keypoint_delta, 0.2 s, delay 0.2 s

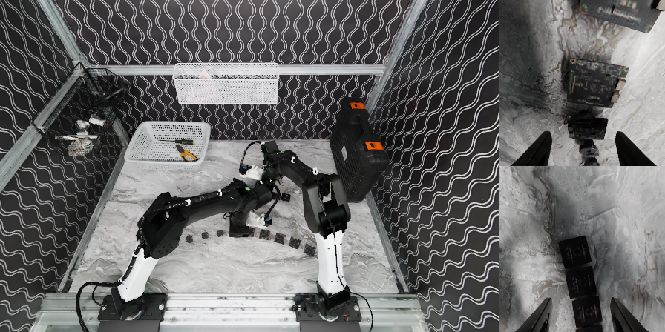R 37 819 548, -37 92 15, 28 -4 96, 56. L -48 838 379, -14 99 5, 4 5 -100, 61. Camera 879, 0 78 63, 100 0 0

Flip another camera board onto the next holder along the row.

R491498506505502490502502501 L467454495561500500558499509
